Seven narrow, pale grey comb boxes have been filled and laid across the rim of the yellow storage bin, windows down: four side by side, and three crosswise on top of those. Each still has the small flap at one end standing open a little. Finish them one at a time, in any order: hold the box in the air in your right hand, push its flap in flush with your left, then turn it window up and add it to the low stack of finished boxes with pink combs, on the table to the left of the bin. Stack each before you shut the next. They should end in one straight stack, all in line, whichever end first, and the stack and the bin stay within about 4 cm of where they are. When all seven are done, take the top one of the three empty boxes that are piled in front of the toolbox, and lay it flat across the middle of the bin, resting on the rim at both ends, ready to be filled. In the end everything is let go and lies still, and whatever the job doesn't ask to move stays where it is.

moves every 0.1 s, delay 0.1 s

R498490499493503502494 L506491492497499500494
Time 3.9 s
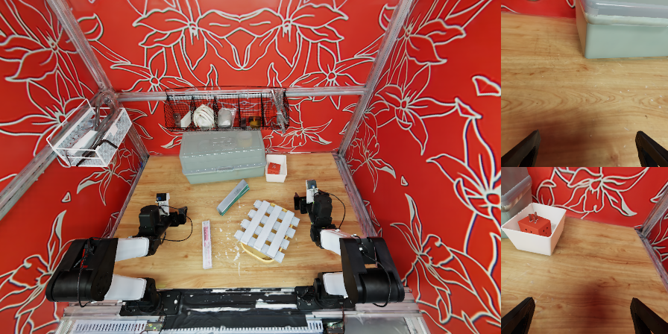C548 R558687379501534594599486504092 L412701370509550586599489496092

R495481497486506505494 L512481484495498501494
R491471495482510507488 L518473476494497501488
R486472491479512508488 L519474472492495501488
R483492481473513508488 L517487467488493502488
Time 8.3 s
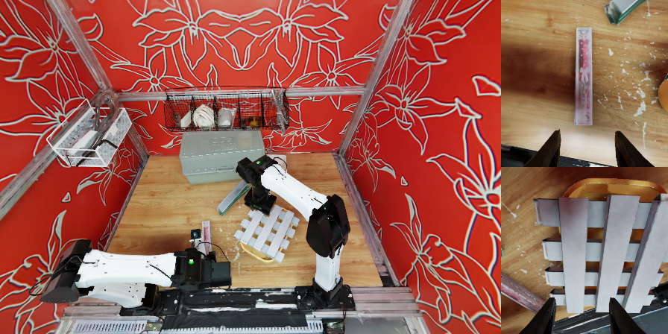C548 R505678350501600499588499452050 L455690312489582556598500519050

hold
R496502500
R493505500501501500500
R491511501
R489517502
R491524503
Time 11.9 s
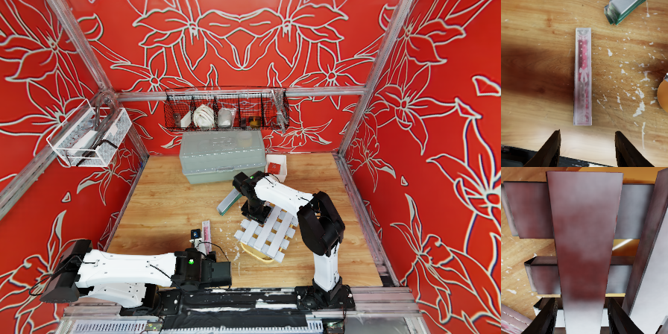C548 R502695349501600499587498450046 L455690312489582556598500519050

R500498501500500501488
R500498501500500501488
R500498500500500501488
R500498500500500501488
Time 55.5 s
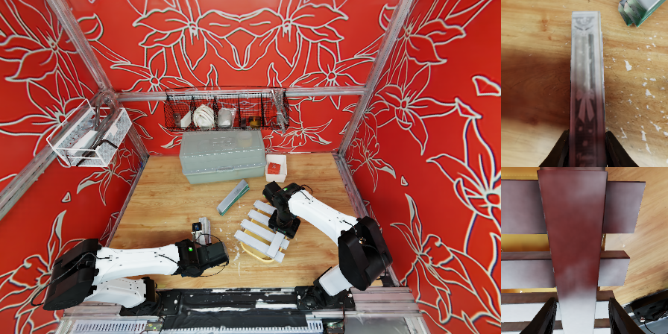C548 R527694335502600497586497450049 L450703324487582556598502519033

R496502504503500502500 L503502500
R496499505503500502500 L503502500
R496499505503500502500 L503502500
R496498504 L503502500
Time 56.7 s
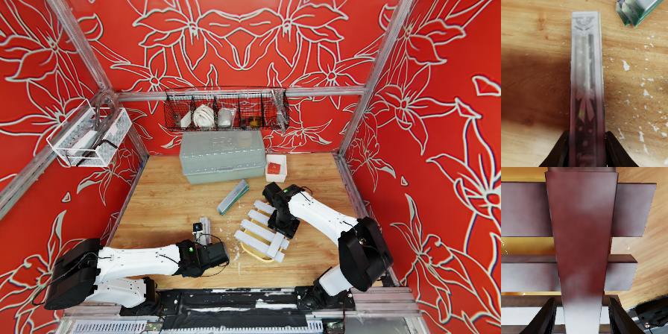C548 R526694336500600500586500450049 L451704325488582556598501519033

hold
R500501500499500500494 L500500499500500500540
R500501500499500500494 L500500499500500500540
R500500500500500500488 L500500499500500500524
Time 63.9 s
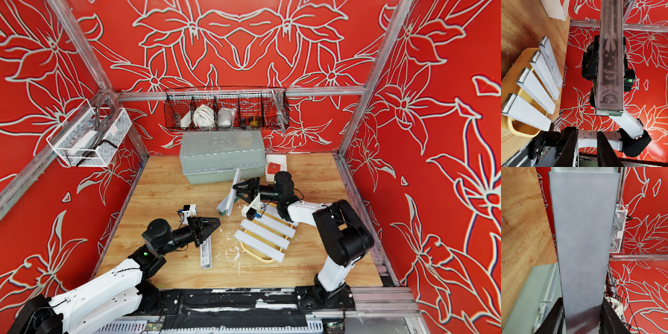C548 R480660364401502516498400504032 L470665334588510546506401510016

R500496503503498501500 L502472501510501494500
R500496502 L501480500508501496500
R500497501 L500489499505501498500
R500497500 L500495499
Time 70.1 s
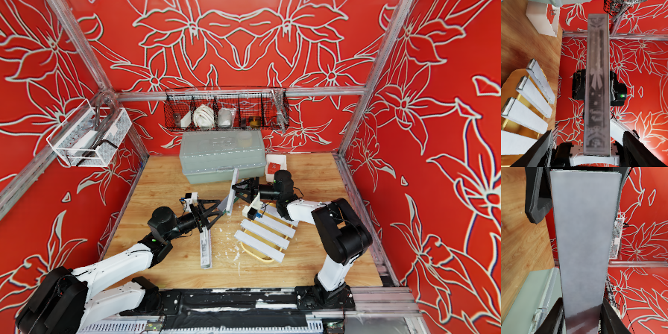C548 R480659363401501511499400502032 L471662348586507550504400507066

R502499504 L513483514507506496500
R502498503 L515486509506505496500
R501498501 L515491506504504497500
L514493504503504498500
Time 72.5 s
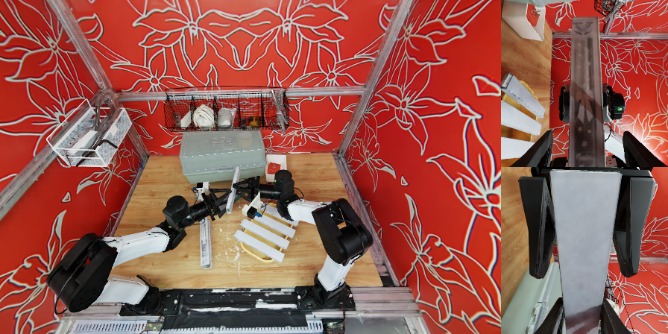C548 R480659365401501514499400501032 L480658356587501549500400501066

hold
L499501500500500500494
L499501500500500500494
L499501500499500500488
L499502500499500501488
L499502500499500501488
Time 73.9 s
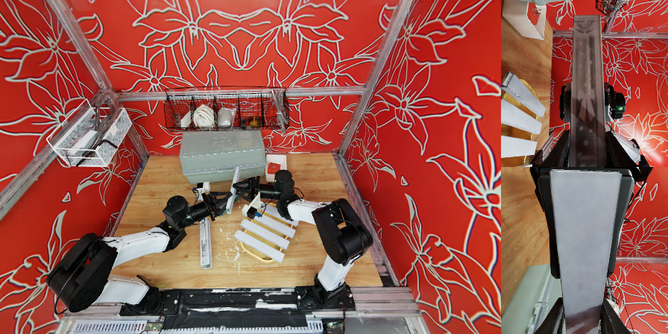C548 R480659365401501514499400501033 L480659356587501549501400501032

R500500500500500500517 L499500501500499500494
R500500500500500500517 L500500500500500500504
R500500500500500500512
hold
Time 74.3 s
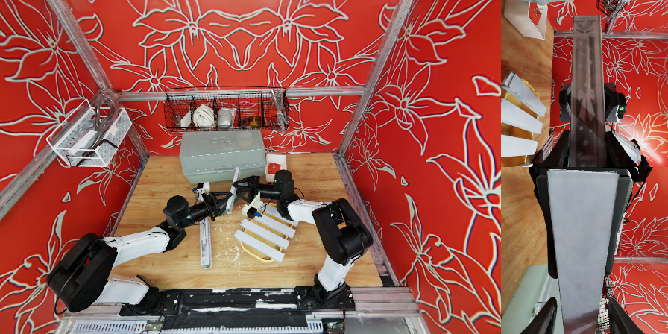C548 R480659365401501514499400501048 L480659356587502549501400502032

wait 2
R506501499494505497500 L495499500501499505500
R513501497488510494500 L490500500501498511500
R518503495483515492500 L487501499501497516500
R520507496480518490500 L484502500501496519500
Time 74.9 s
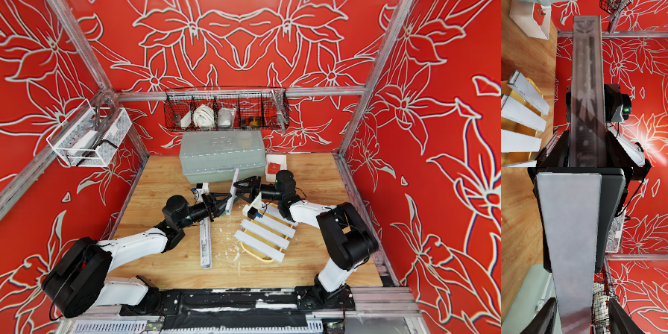C548 R482657363402504518497400505048 L479658355587506549506400502032

R519516496476519489500 L483512498499496521500
R519525495472520488500 L481520497497496523500
R518529492471521487500 L480523495497495523500
R516529488471520487500 L480522493497495523500
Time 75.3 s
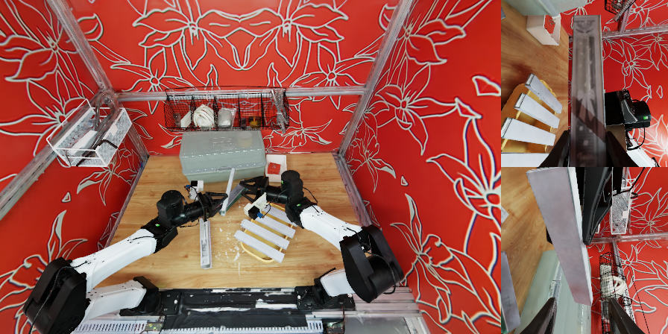C548 R488654361407514534493402520048 L475658353584519551522403500032

R516529486471520487500 L480520491498495523500
R517529485471521487500 L481519489499496523500
R516528484471521487500 L481520488499496523500
R516524484473522488500 L482521485499496523500
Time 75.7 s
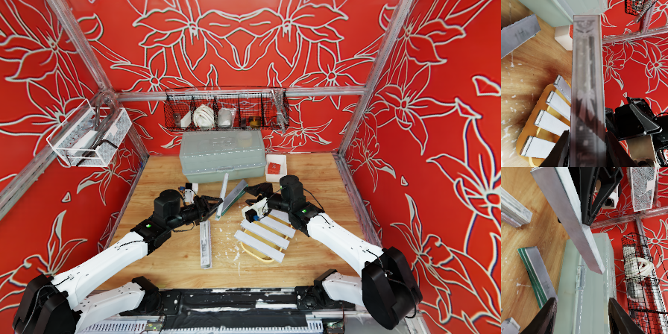C548 R493660355418535545488412546048 L469662350575537554543410503032

R515520484475522488500 L482521484499496523500
R516517483476522489500 L481520484499496523500
R516517482476523489500 L480519484499495523500
R516517481476523488500 L480520484499495523500
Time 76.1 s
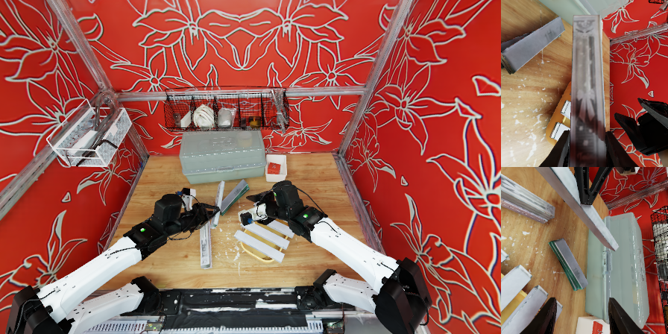C548 R495664348431553549489425565048 L465668344565552555560420505032

R515517481476523488500 L480520483500495523500
R515517480477523488500 L479520484500495523500
R515519480477523488500 L479519485500494523500
R515522479477523488500 L478518486501494523500
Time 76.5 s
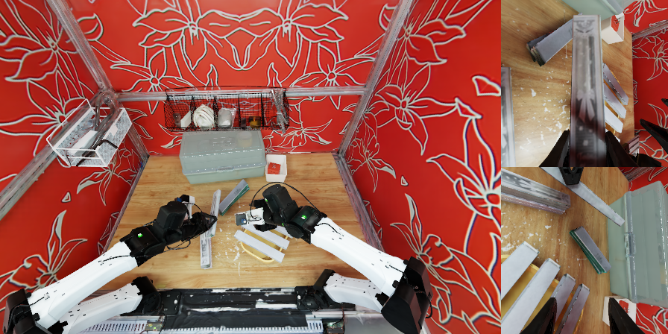C548 R497667342446569548496441580048 L461673337553564556575434507033

R515522480477523488500 L479518486501493523500
R514520480478523488500 L478518487501493523500
R512519480478523488500 L478518488501492522500
R511519480478523488500 L478518490501491522500
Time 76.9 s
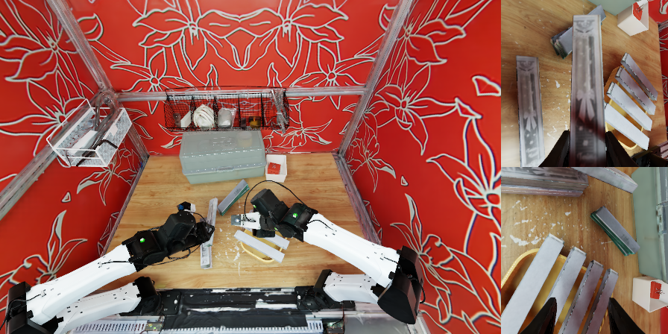C548 R499671336460582542505456590048 L459678332540572556585448506033

R511519480478523488500 L479519490501491523500
R511519480478522487500 L479518491501491523500
R510519481479522487500 L479517493502491522500
R510519482479521488500 L479516495502491522500
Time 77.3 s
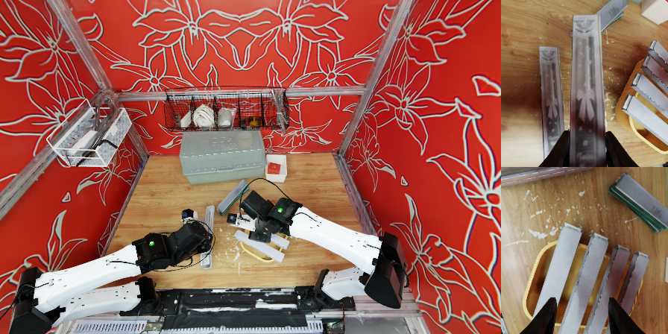C548 R500677331477592530520474595048 L456684327523579557594466509033

R509519482478521488500 L481516496502491522500
R508519483478520488500 L483515497503491522500
R506518485478520488500 L484514499503492522500
R507519486477520488500 L484513500504492522500
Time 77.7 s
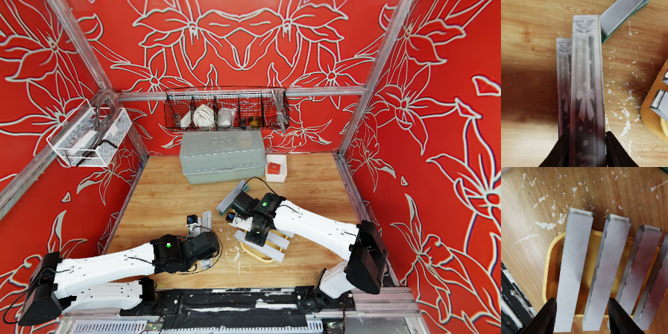C548 R501683328491598516535488593048 L454690325505582557598485513033

R507518489483515491500 L485511502504493517500
R507516491488510494500 L486508502504495511500
R506514491493505496500 L487505503504496507500
R506514492494503496500 L488506502503497506500
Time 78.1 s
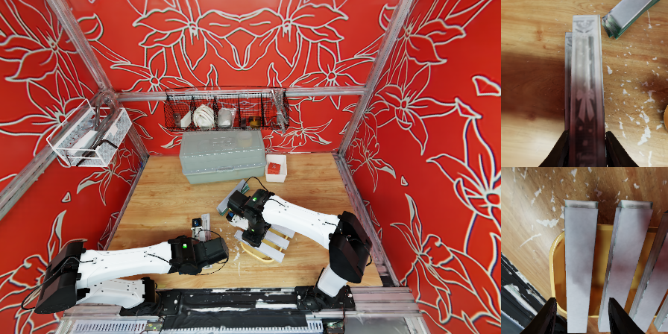C548 R501687327498600504547497588048 L453694324493582557599497516033

R506514493495502496500 L488507502503498506500
R505513495496502497500 L487509501502498507500
R505515495496501497500 L487509501502498507500
R505516495496501496500 L488510501502498507500
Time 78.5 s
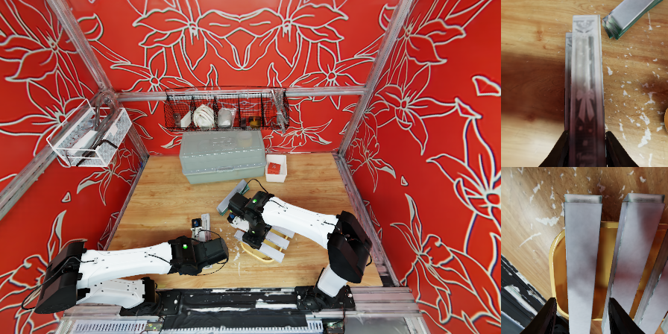C548 R501690326498600503548498588048 L453695325494582557598496517033

R505513496496501496500 L488509501502498507500
R504510496496501496500 L488507501502498506500
R505509496496501496500 L488505501502498506500
R506508495496501496500 L487505501502498506500
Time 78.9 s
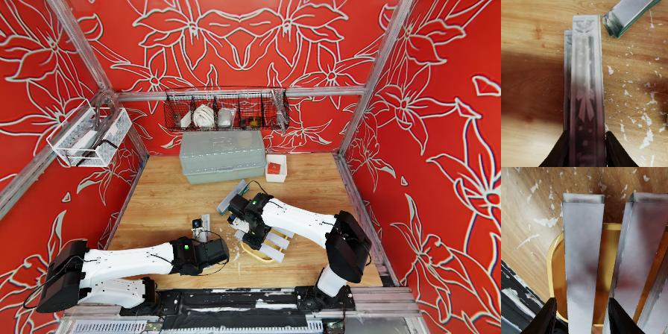C548 R501691326498600503548499588048 L453696325493582557598496517033

R506508495496501496500 L487505501502498506500
R506507494496501496500 L487505501502498507500
R505506495496501496500 L489503501502498506500
R505504496497501497500 L492502500501499505500
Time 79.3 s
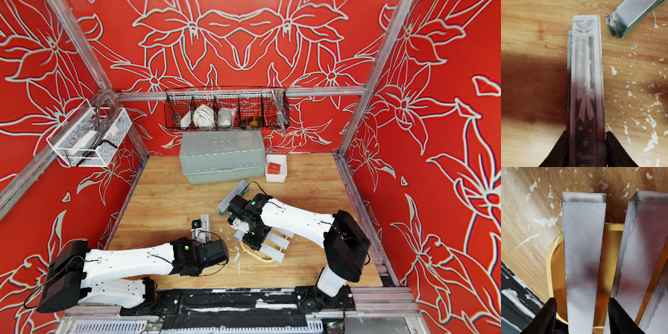C548 R501693326499600502548499588048 L452697325491581558598498518033

R504502497 L494501500501499503500
R503500498 L496501499
R502499498 L498501499
hold
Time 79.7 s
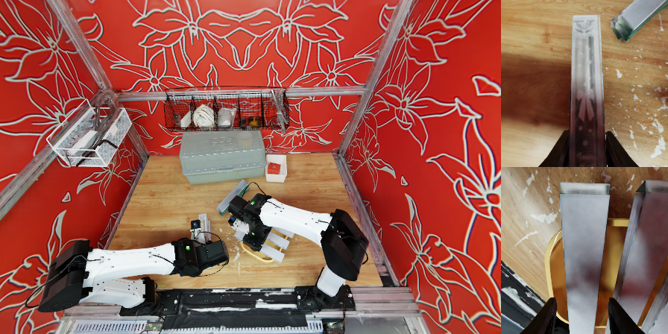C548 R502694325501600500549500587048 L451697325488580559598500519033

hold
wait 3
R500503500 L501503499
R502506499501501501500 L501505498
R502508499501502501500 L502507498
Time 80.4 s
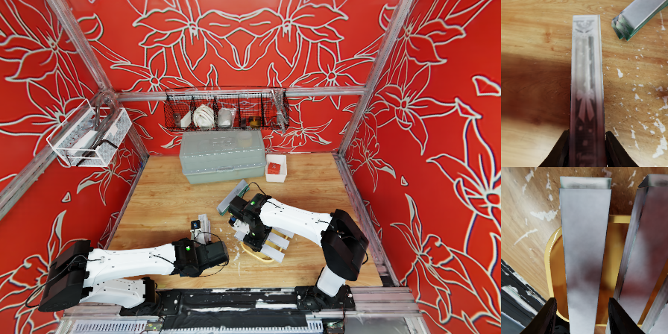C548 R503694325502600499549500587048 L450698325488580559598501519033

R501508500 L502506499
R497506502502501503500 L503505500
R496504503502501503500 L503503501
R497503503502500503500 L504502501
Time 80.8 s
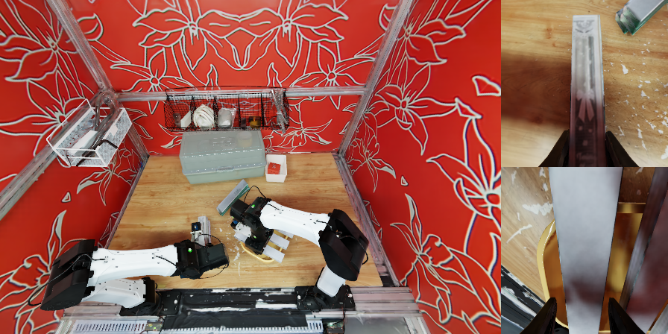C548 R505697324504600498550500586048 L450700324486580559598503519033

R497503503502500503500 L504502501
R498502502502500503500 L503501501
R497500502502500503500 L503501501
R497498503502500503500 L503500501
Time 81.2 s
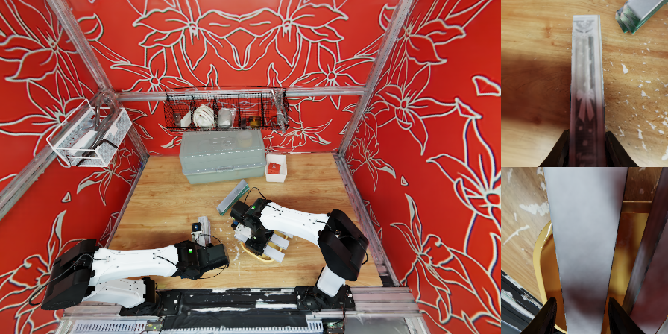C548 R505699324503600498550500586048 L450701324487580559598503519033

R496498503502500503500 L503499501
R497497503502500502500 L502500501
R497497503502500502500
R498497502
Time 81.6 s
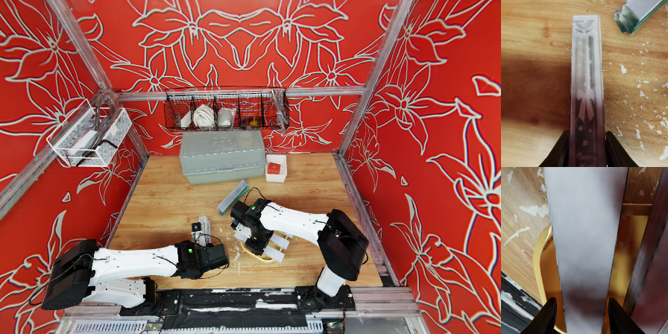C548 R504699324503600498550500586048 L450701324487580559598502519033

R498497502
R499498501
hold
hold
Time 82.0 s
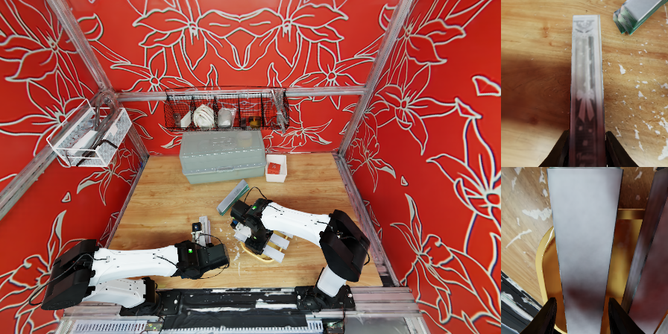C548 R504698324501600499550500586048 L451701324488580559598501519033

hold
R500501500500500500494 L500500500499501500540
R500501500500500500494 L500500500499501500540
R500500500500500500488 L500500499499501500524
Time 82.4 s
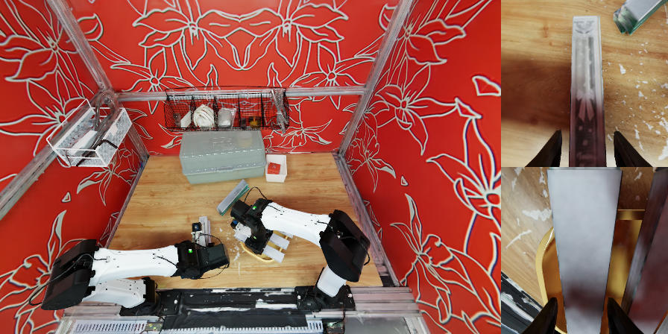C548 R504698324501600499551500586045 L451701324488580559598501519060

R500500500500500500488
R500500500500500500488
R500500500500500500488
R500500500500500500488
